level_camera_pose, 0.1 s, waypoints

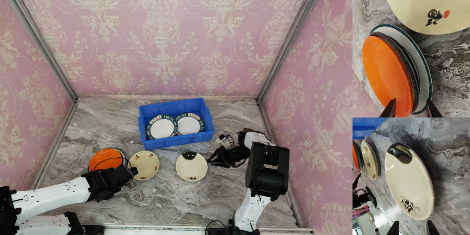R 154 818 393, -76 65 1, 65 76 -3, 31. L -291 823 331, -24 76 60, 33 64 -69, 36. Camera 886, -1 78 62, 100 1 0
R539705348424565501565576497031 L427706333476576560533564431036

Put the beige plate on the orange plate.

R539705348424564502564576497030 L427701331474575560533566432037
